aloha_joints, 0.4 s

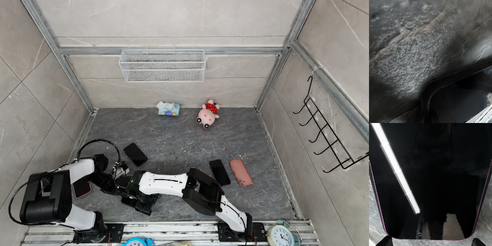R joints 75 128 100 -67 0 4, 113 92 27, -2 -6 -100, 94 -34 0, 65. L joints 5 87 37 -55 30 28, 163 237 17, -18 -52 -84, -27 -79 55, 7. Camera -117 -57 888, 64 -1 -77, -1 -100 0
[0.091, 1.517, 0.650, -0.957, 0.523, 0.493, 0.07, 1.301, 2.230, 1.753, -1.163, 0.000, 0.061, 0.72]

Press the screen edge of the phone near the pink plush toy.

[0.078, 1.548, 0.611, -0.835, 0.481, 0.492, 0.00, 1.299, 2.221, 1.777, -1.146, -0.006, 0.066, 0.71]
